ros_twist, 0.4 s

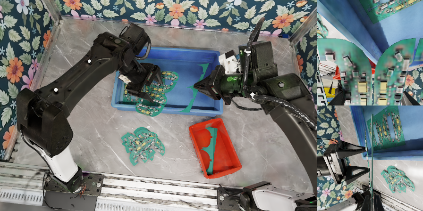R 296 -83 264, 26 70 -67, -20 -64 -74, 2. L 313 50 173, -10 -56 -82, 93 -36 13, 68. Camera -10 16 824, 38 2 -92, 10 -99 2

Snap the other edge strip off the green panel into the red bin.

right_twist: {linear: {x: -0.054, y: -0.045, z: -0.078}, angular: {x: -0.30, y: 0.08, z: 0.09}}
right_gripper: {position: 0.000}
left_twist: {linear: {x: -0.035, y: 0.109, z: -0.016}, angular: {x: 0.15, y: -0.25, z: -0.17}}
left_gripper: {position: 0.064}
